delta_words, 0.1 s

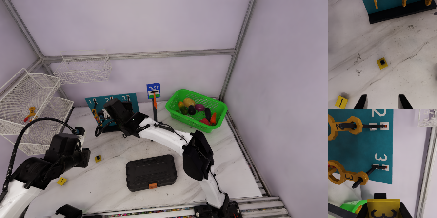R -193 533 540, -19 35 92, -3 -93 35, 31. L -353 609 328, -8 76 65, 99 14 -4, 33. Camera 822, -1 72 70, 100 1 0

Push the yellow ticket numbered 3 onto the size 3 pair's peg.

R right 4 down 33 away 8 tipnear 5 tipright 3 close 31 L right 0 tipaway 0 open 1
